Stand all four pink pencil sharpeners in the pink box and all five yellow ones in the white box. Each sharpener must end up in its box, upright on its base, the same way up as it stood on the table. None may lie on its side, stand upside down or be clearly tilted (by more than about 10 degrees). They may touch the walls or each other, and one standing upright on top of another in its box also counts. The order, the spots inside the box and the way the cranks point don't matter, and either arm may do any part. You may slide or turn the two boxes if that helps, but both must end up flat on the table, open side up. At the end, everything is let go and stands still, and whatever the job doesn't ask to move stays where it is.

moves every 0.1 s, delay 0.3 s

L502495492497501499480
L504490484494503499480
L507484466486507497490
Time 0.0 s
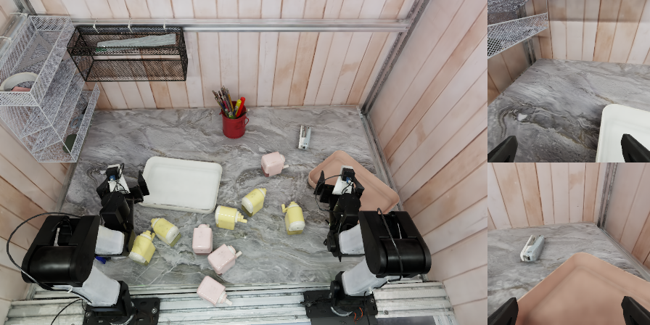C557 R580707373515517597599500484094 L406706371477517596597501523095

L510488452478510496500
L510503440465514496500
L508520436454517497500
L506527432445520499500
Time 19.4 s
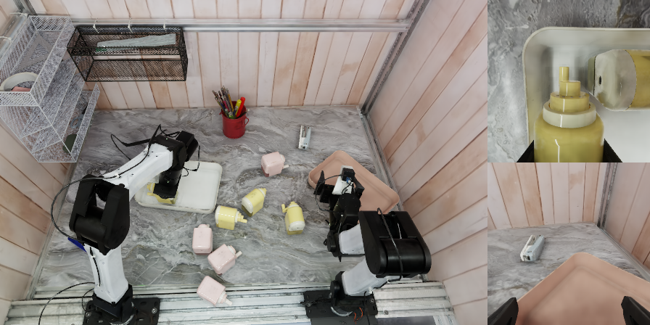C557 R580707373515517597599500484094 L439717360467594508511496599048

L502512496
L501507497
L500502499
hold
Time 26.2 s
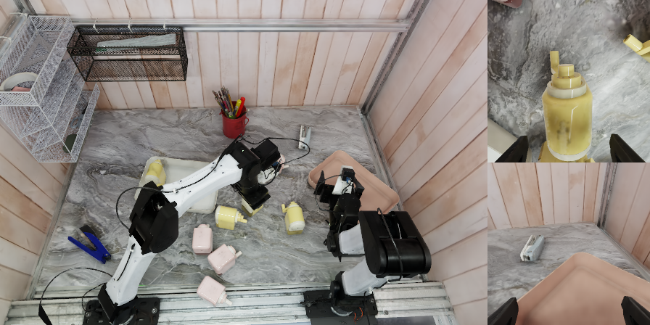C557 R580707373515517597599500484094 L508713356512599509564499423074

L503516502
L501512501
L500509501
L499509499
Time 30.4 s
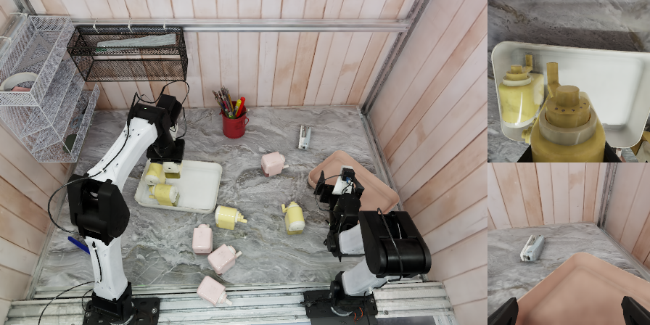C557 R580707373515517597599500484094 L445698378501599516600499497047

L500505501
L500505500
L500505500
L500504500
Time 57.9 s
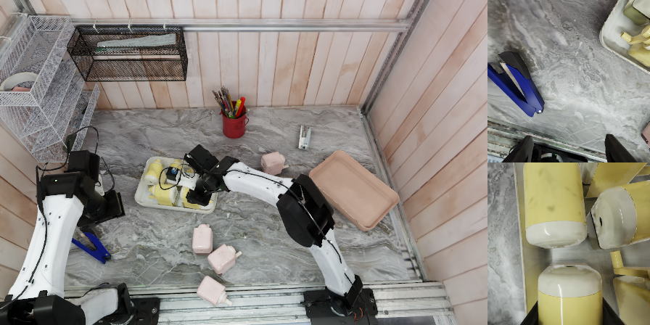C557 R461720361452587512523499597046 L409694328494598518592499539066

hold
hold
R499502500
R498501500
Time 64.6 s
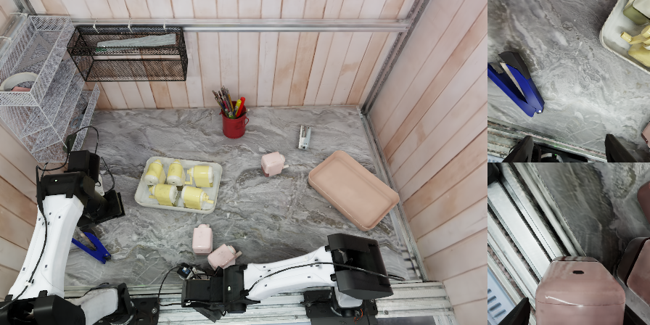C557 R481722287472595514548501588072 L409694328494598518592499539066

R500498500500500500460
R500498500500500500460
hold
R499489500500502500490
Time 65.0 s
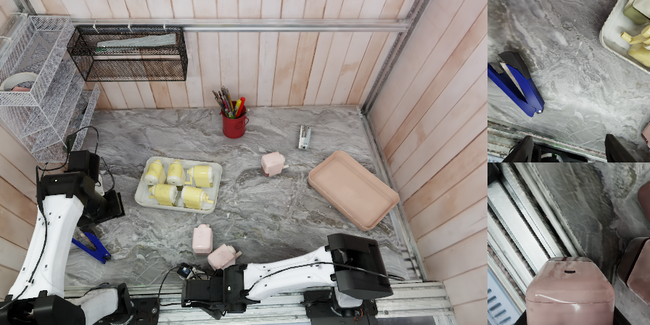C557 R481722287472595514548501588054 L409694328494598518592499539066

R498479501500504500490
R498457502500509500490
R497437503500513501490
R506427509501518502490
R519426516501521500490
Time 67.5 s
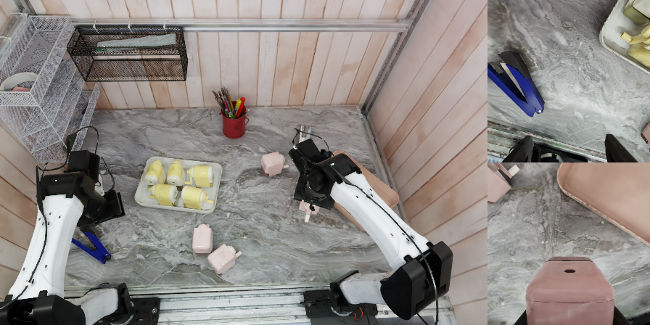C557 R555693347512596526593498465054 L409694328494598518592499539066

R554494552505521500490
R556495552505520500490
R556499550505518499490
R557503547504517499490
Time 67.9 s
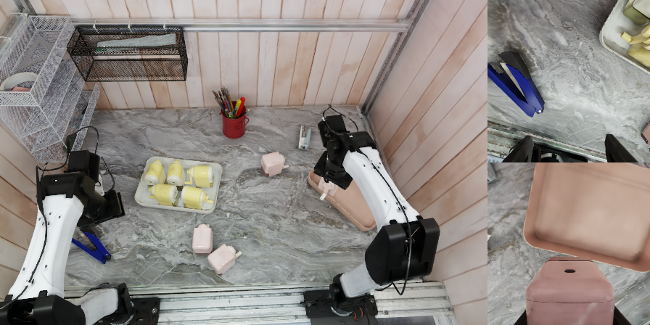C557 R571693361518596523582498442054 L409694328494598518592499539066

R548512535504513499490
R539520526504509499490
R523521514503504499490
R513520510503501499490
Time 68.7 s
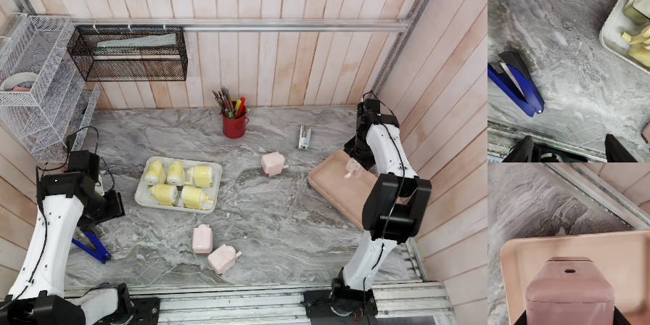C557 R600703382525595517560499420054 L409694328494598518592499539066

R502500503
R502500502
hold
hold
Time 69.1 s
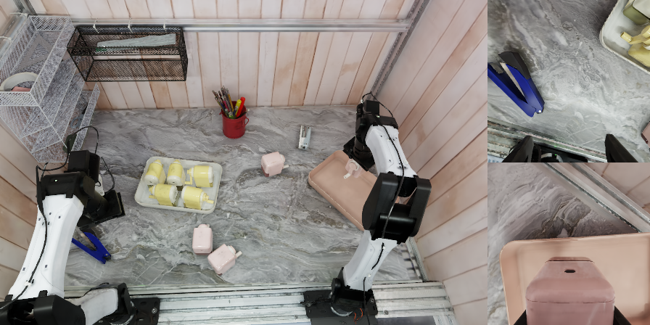C557 R600704383525595519561500420054 L409694328494598518592499539066

hold
hold
hold
R500508498
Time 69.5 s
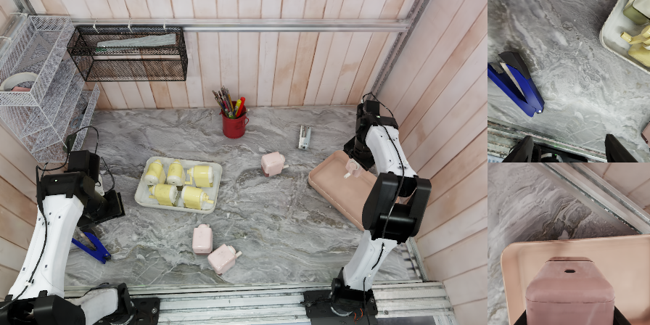C557 R600704383525595520561501420054 L409694328494598518592499539066

R501517497
R501526496
R502527499
R502525503503500499490
R502522507504500499490
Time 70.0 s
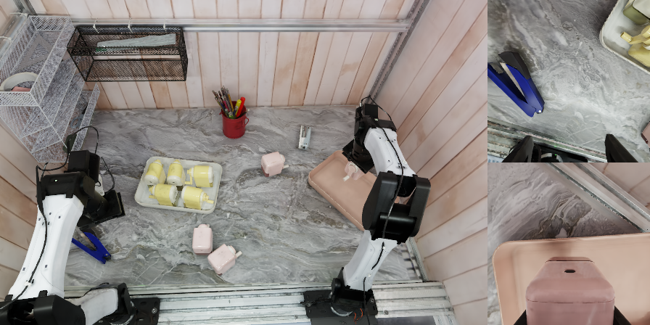C557 R600709382525595518561499420054 L409694328494598518592499539066

R502518508504500499490
R501515508503500499490
R501509506503500499520
R501504505502500500520
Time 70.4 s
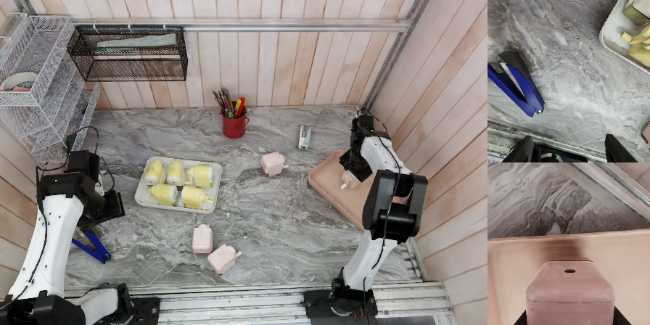C557 R600718380525595517561499420054 L409694328494598518592499539066

R501500504502500500518
hold
hold
hold
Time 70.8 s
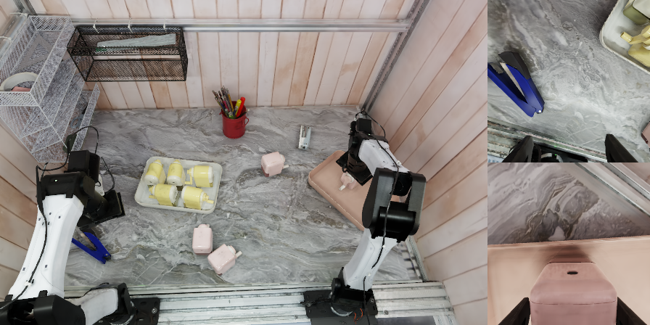C557 R600721381525595520561501420072 L409694328494598518592499539066

R500490498
R501480498
R496463491
R490448487
R468445476
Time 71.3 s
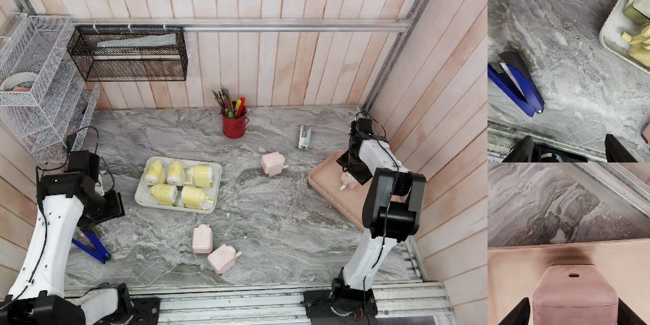C557 R600721382525595520560501420072 L409694328494598518592499539066

R449446467
R429458462
R423471457498503501500
R425483454496505500500
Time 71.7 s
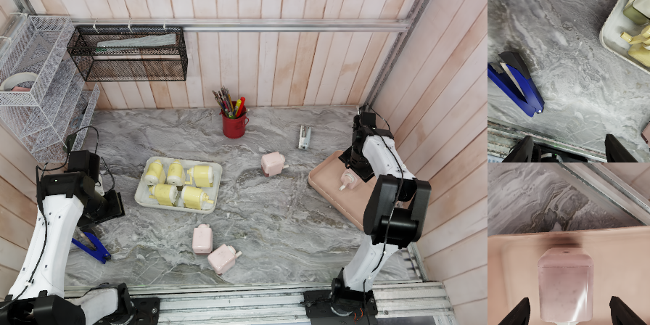C557 R597709378525595521561501421072 L409694328494598518592499539066

R428488454496507500500
R430488455497508499500
R432486456498508499500
R435484460500503499500
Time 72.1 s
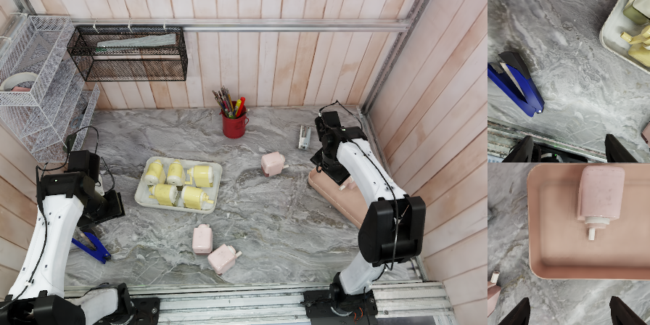C557 R569700369522595523566503425072 L409694328494598518592499539066

R436484464501497498500
R439490467500491497500
R439494469499487497500
R441495471500483497500
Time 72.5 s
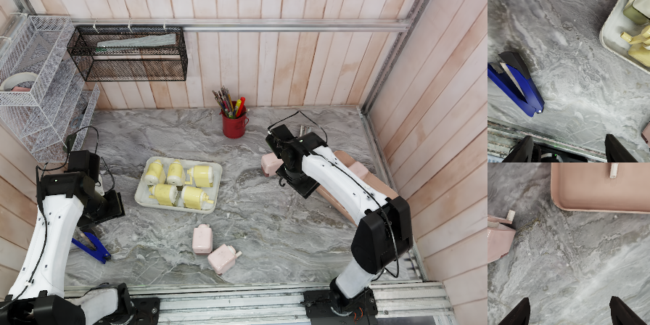C557 R543697357519595523570503429072 L409694328494598518592499539066

R441494472500480497500
R441495472501478497500
R440496473501477497500
R440499472501475497500
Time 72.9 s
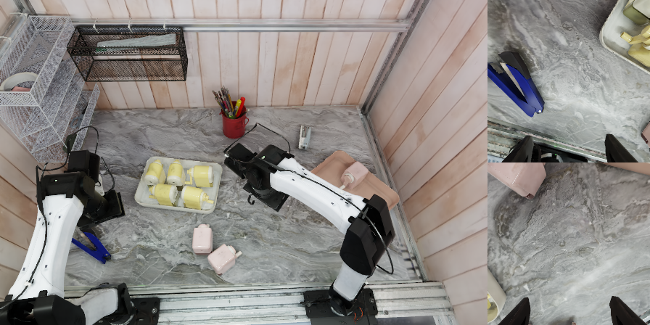C557 R520696346514595526583503444072 L409694328494598518592499539066

R439500472501474496500
R439503470501475496500
R439506468501475497500
R451513468501479496500
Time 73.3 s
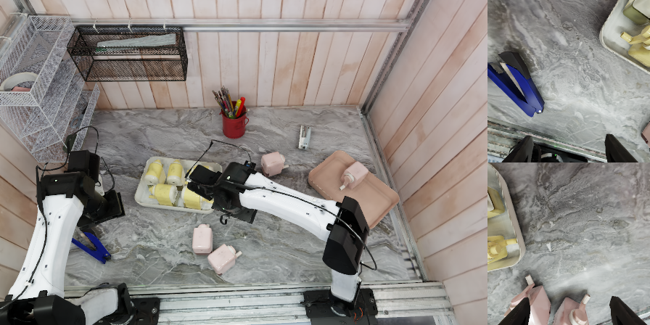C557 R498696337506595529595503468072 L409694328494598518592499539066

R461519468501483496500
R476521477501488497500
R486520486501492499500
R495512494501496500500
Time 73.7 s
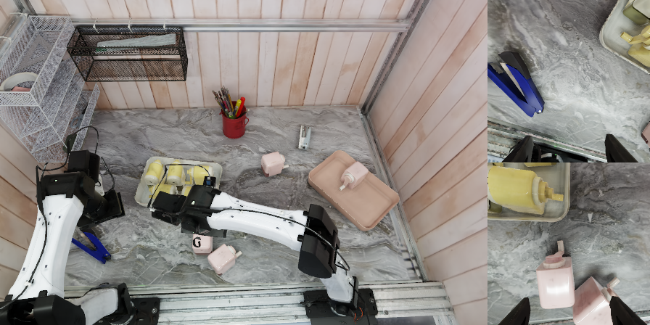C557 R480699327500595531600503491072 L409694328494598518592499539066

R499507498
hold
R501498499
R502498498
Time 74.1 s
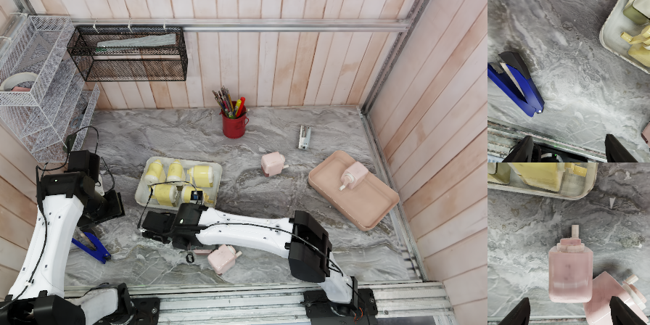C557 R474706321499595530600501502072 L409694328494598518592499539066

R503498498
R503499498
R503499500
R502499500
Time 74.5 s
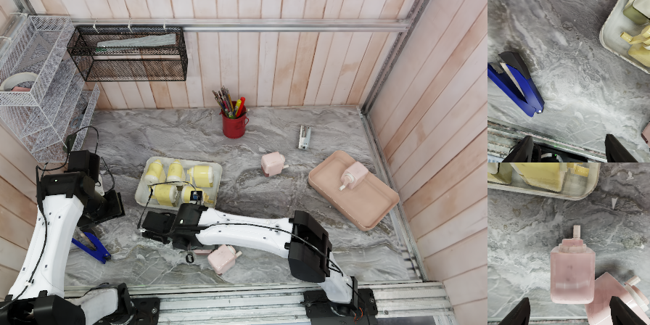C557 R473707321498595531600501502072 L409694328494598518592499539066

R502499500
R502499500
R502499500
R502499500
R502499500
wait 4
R499506501498500500500
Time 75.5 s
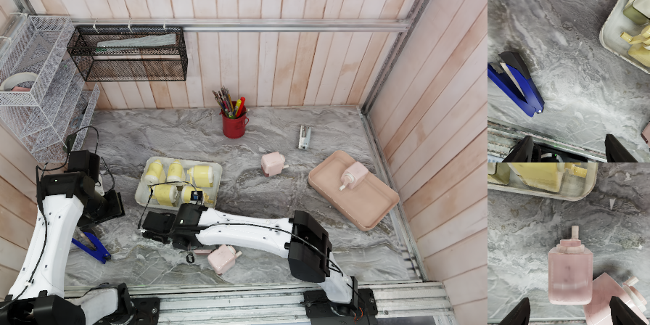C557 R474707321499595531600501502072 L409694328494598518592499539066

R499513502496500500500
R498522503492500501500
R495529503488500501500
R493534504486500502500
R491538502486500502500
R492539498488499501500
R492535496491499501500
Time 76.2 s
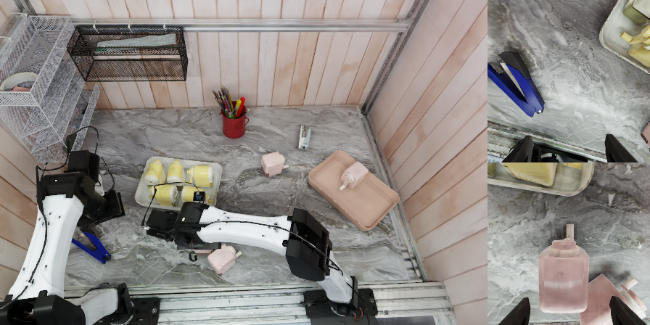C557 R475710321501596527600499502072 L409694328494598518592499539066

R492525496494499501500
R492517498496499502500
R493513499497500501500
R495513499497500501500
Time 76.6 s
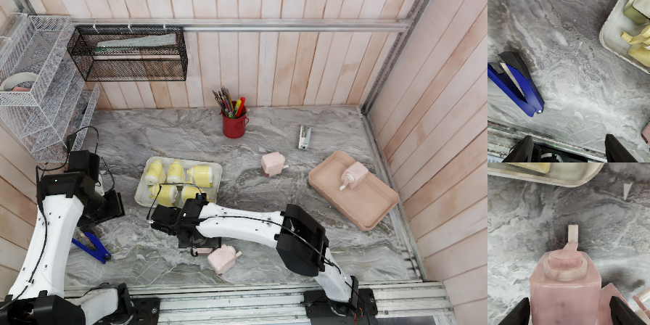C557 R475718323500598518600500502072 L409694328494598518592499539066

R495512499497500500500
R496512499497500500500
R497510499497500500500
R497506500
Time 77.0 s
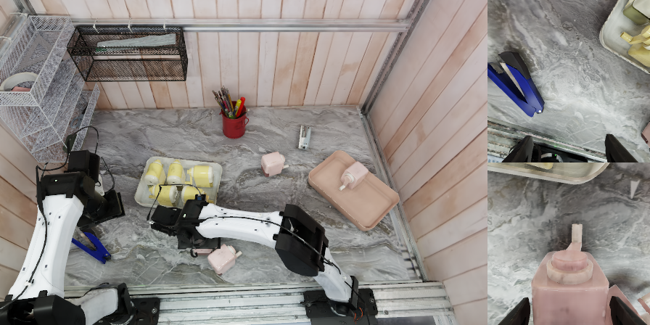C557 R474719323499598517600501502072 L409694328494598518592499539066

R498502500
hold
hold
hold
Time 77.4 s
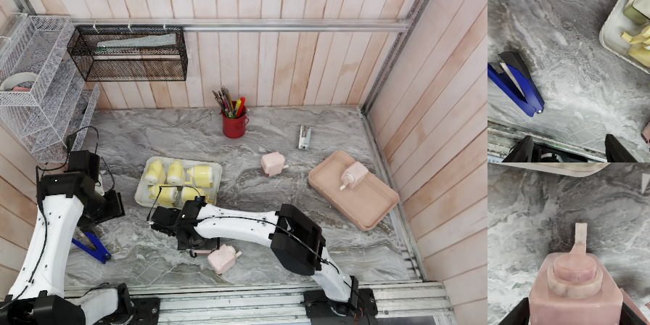C557 R473722322499599515600501502072 L409694328494598518592499539066

hold
R501499500500500499460
R500498500500500499460
R500498500500500500460
R499498500500500500460
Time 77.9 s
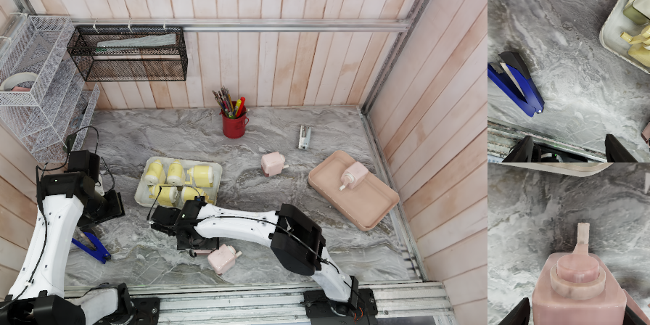C557 R473722322499599514600501502063 L409694328494598518592499539066

R499498500500500500460
R499498500
R500488502500501500490
R500479503500503500490
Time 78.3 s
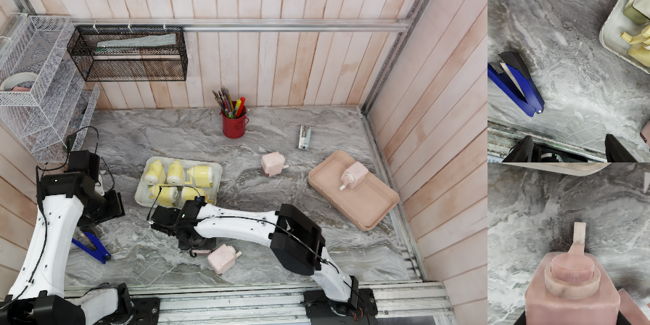C557 R473722322499599514600501502054 L409694328494598518592499539066

R513466511501506500490
R526458519501509501490
R547457530501514500490
R560451538502517502490
R568453541502520503490
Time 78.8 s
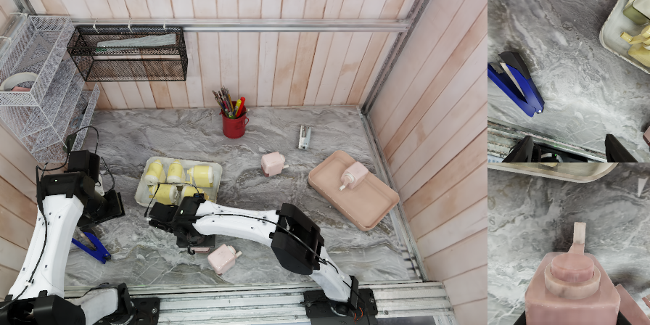C557 R474719324500599514600500501054 L409694328494598518592499539066

R571459539502520502490
R569467537502520501490
R568472534501520501490
R568474533502520501490
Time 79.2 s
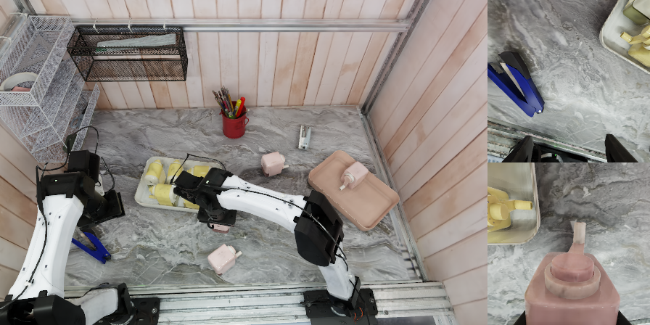C557 R488710335503599513599499485054 L409694328494598518592499539066

R568473532502520501490
R568472530502520501490
R568472529502519500490
R569471529503518501490
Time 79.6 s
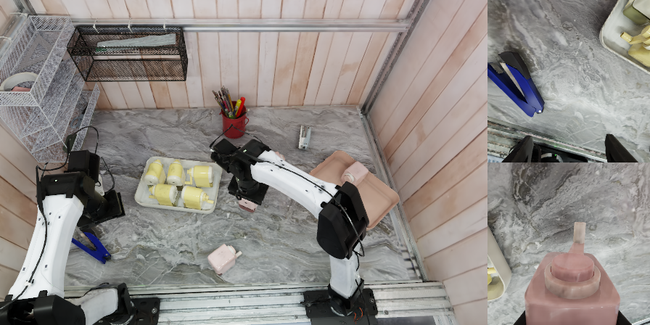C557 R512703352506599512591500458054 L409694328494598518592499539066

R568467530504517501490
R570468529504514501490
R570469528504512501490
R572477525502508500490
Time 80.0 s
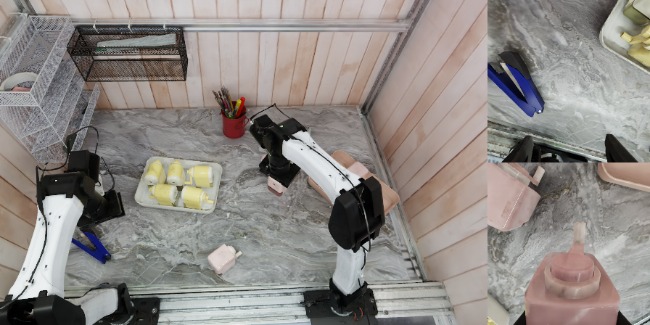C557 R535699364510599509578498437054 L409694328494598518592499539066

R571484524501504499490
R562497519
R552505515500496499490
R532510509500495500490
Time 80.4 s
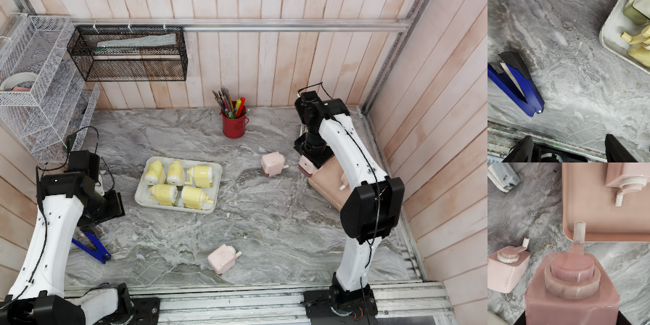C557 R559691375510599511565502424054 L409694328494598518592499539066

R518512507502495500490
R505510505502495501490
R500505504502496501490
R498497505504498500490
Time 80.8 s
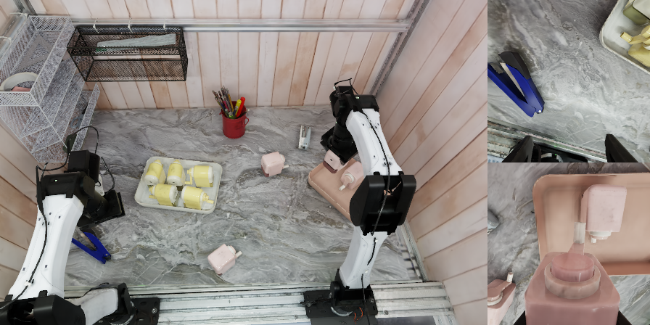C557 R577694379512599508563499423054 L409694328494598518592499539066

R499496505504499500490
R499496503503499500490
R499496502
R499496501
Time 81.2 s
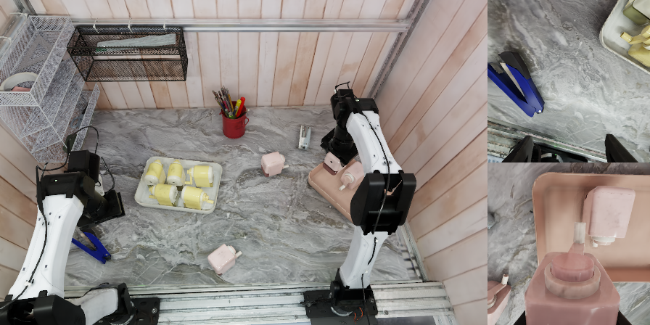C557 R578697380511599508566499425054 L409694328494598518592499539066

R499497500
R499496500
R500496500
R500495500
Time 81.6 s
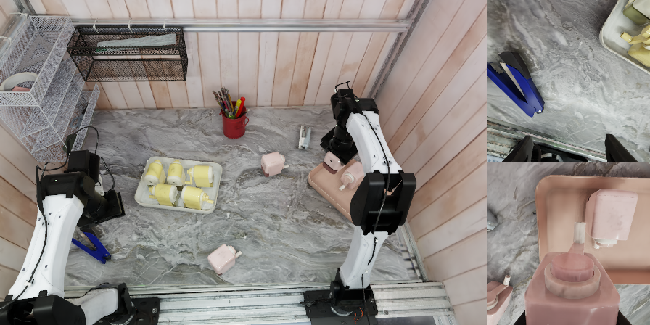C557 R578697380511599509567500425054 L409694328494598518592499539066

R500495500
R500495500
R500495500
R500496500
R500497500
hold
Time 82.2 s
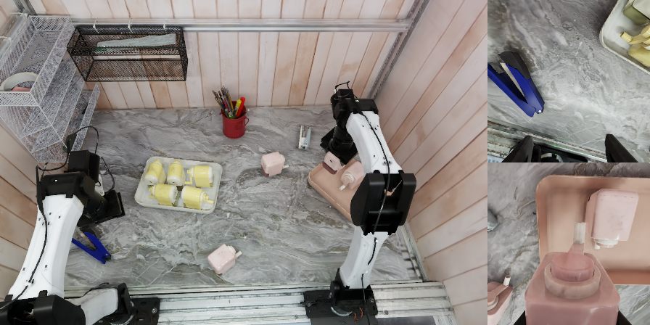C557 R578697381511599509567500425054 L409694328494598518592499539066

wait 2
R497506493
R493512485
R490523480
R488529482
